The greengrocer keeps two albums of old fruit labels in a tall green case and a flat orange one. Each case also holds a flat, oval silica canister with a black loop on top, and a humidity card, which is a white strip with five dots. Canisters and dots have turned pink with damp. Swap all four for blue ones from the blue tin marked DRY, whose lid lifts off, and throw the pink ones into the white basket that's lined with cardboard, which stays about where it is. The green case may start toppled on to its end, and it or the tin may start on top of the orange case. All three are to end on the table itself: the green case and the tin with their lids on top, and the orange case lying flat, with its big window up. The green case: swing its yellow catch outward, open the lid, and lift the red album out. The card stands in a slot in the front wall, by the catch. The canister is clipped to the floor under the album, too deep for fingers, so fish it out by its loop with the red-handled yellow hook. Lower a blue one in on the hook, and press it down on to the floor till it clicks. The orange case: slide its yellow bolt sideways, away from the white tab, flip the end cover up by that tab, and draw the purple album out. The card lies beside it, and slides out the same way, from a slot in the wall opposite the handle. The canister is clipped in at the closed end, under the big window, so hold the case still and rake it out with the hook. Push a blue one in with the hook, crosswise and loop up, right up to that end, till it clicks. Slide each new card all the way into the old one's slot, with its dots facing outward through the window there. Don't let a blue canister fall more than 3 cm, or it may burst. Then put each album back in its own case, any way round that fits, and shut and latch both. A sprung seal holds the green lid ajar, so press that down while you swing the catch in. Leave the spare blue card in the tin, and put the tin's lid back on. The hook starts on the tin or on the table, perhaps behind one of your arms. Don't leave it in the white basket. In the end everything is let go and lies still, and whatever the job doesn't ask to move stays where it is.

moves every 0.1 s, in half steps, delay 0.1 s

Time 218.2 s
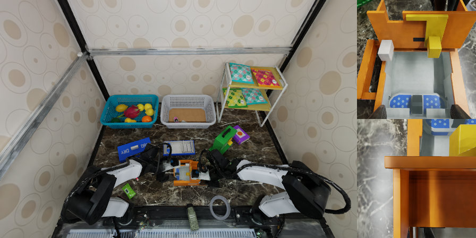C551 R533715316446584496492500600015 L502707326578563504505500400065

R545418502 L493508495
R566412514499508502500 L493508495
R575428522498516503500 L493508495
R576468509490516498500 L493508495
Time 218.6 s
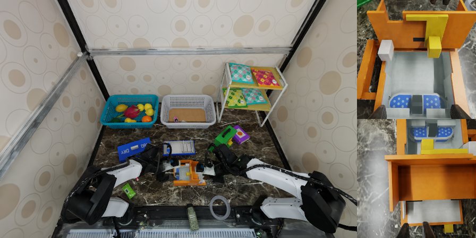C551 R538703321443582504499494600015 L502707326578563504505500400065

R576496506485514497516 L493508495
R572500516488514499516 L493508495
R571500527492516504508 L493508495
R545498512494508505500 L493508495
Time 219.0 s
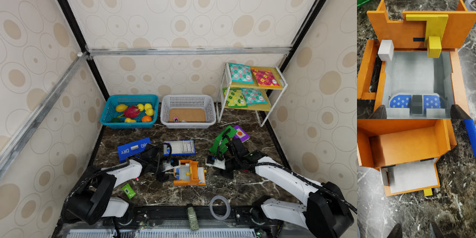C551 R551701328446583510514497599031 L502707326578563504505500400065

R541498514495506507514 L493508495
R544500521495510507514 L493508495
R559504534495516507508 L493508495
R540504520495510507500 L493508495
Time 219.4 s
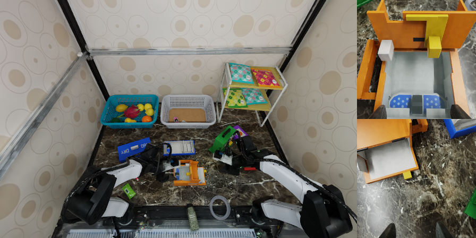C551 R561702334446583516525497597044 L502707326578563504505500400065

R536500522497508508514 L493508495
R539498532499510509514 L493508495
R556500546499518509508 L493508495
R538498533500512507500 L493508495
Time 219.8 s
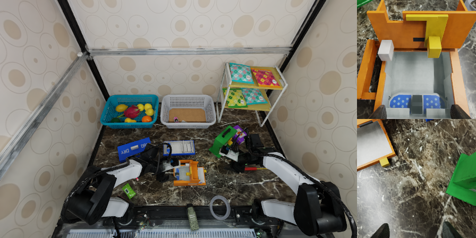C551 R569703339448583521536499593057 L502707326578563504505500400065

R534496536503510509514 L493508495
R538496541503514509514 L493508495
R553498554503520509508 L493508495
R538496541504514508500 L493508495
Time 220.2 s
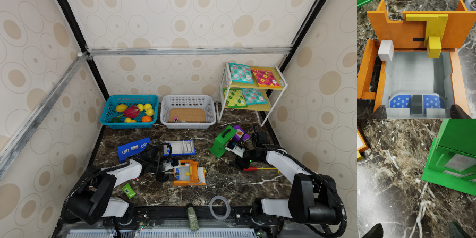C551 R578704346450582527546499589071 L502707326578563504505500400065

R535496541504514508514 L493508495
R540496545503516509514 L493508495
R556498556503522509508 L493508495
R564500562503526509510 L493508495
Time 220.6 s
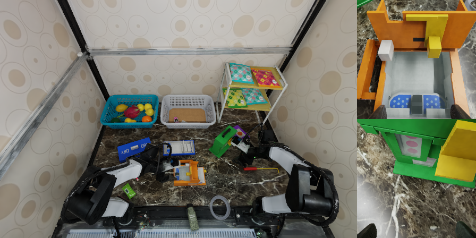C551 R586705353453581533556498583084 L502707326578563504505500400065

R562500562505528511509 L493508495
R560500561505528511505 L493508495
R559500563505528511500 L493508495
R556500563505528511500 L493508495
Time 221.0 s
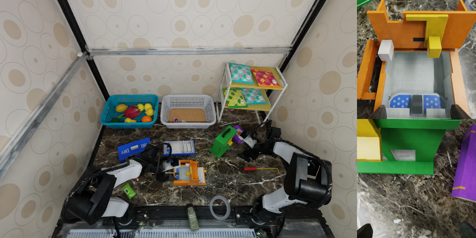C551 R598707362458580542568498573093 L502707326578563504505500400065

R549500559505526511500 L493508495
R540500547503522509500 L493508495
R532504539504520508500 L493508495
R525506534503518507500 L493508495
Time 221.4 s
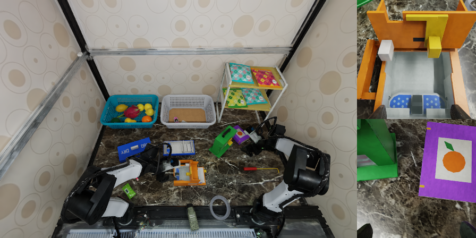C551 R605708371462579549577498563093 L502707326578563504505500400065

R520508531503518507500 L493508495
R519508528502516504500 L493508495
R521506526502514504500 L493508495
R520504524502514501500 L493508495
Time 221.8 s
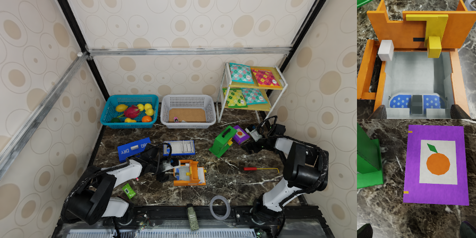C551 R607709374464577552582499558093 L502707326578563504505500400065

R518506523502512501500 L493508495
R520506521502512501500 L493508495
R518506520502510501500 L493508495
R514502515502508501500 L493508495
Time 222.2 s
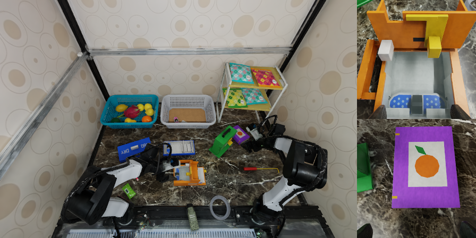C551 R609710377466577554585499553093 L502707326578563504505500400065

R512500511502506501500 L493508495
R509498508 L493508495
R508500506 L493508495
R508500506 L493508495
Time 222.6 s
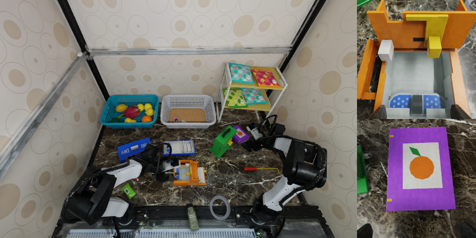C551 R610711378467577555586499552093 L502707326578563504505500400065

R508500506 L493508495
R507500505 L493508495
R505500503 L493508495
L493508495
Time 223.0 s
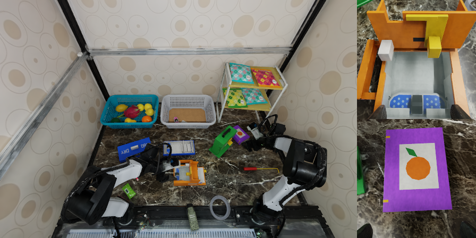C551 R611710378468576556586499551093 L502707326578563504505500400065

L493508495
L493508495
L493508495
R497504505499498502500 L493508495
R495510511499496502500 L493508495
R493514514500494500500 L493508495
R488514514500492500500 L493508495
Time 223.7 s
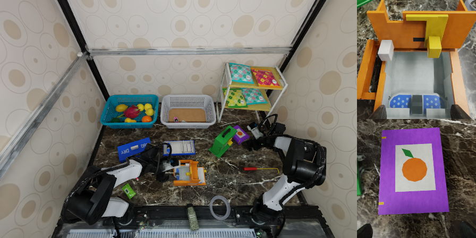C551 R611711380468577555586500551093 L502707326578563504505500400065

R486512513500494500500 L493508495
R487512515 L493508495
R483512515503494499500 L493508495
R484514513 L493508495
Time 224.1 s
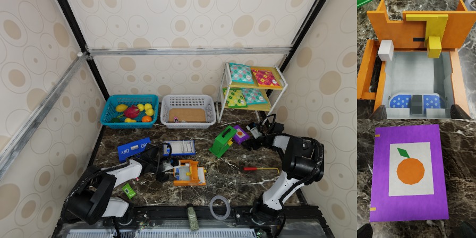C551 R611714381467577555586500551093 L502707326578563504505500400065

R488510511 L493508495
R488508511 L493508495
R486510513 L493508495
R486508513 L493508495
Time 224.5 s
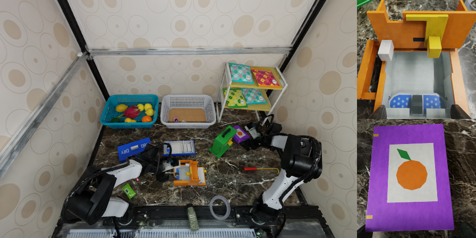C551 R610716383467577555585500552093 L502707326578563504505500400065

R489506509 L493508495
R494502505 L493508495
R495500504 L493508495
R493500503 L493508495
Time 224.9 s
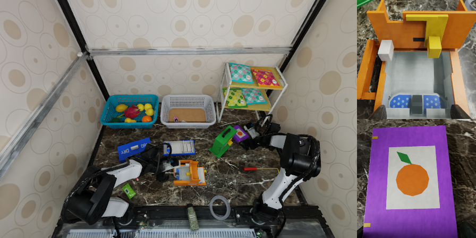C551 R609717384466577555585500552093 L502707326578563504505500400065

R493500503 L493508495
R494502501 L493508495
R496502499500500500460 L493508495
R498502499500500500460 L493508495
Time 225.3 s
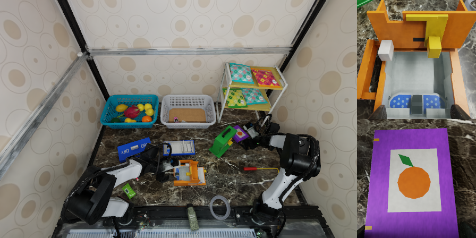C551 R609717384466577555585500553086 L502707326578563504505500400065

R498500499500500500460 L493508495
R498500499500500500460 L493508495
R498500499500500500460 L493508495
L493508495
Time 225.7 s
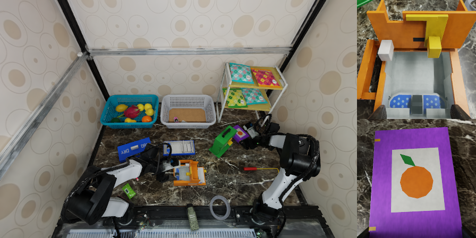C551 R609717384466577555585500553080 L502707326578563504505500400065

L493508495
L493508495
L493508495
L493508495
L493508495
L493508495
L493508495
R503472495499498497490 L493508495
R507442493 L493508495
R529434476500492490490 L493508495
R551428462502484487490 L493508495
R566434451504480483490 L493508495
R550454456502482487490 L493508495
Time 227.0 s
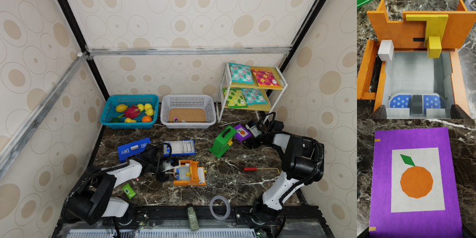C551 R613711381468578553584497555080 L502707326578563504505500400065

R529458444501474491490 L493508495
R518454435500468493490 L493508495
R521444424502466494490 L493508495
R518448442503474495490 L493508495
